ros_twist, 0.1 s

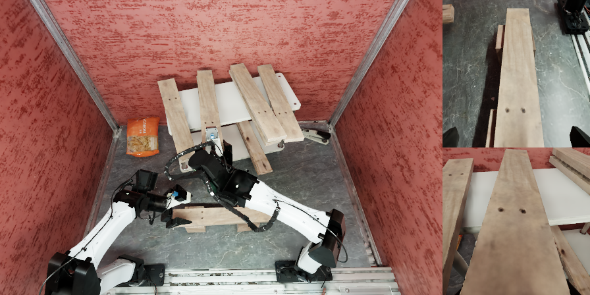R 340 8 366, 95 7 -31, 8 -100 1, 66. L 197 107 168, 0 -83 -55, -100 -1 2, 93. Camera -99 -18 1005, 56 0 -83, -3 -100 -2

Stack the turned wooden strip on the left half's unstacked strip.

right_twist: {linear: {x: 0.005, y: -0.050, z: 0.002}, angular: {x: 0.01, y: 0.01, z: 0.24}}
right_gripper: {position: 0.060}
left_twist: {linear: {x: 0.000, y: 0.000, z: 0.000}, angular: {x: 0.00, y: 0.00, z: 0.00}}
left_gripper: {position: 0.093}
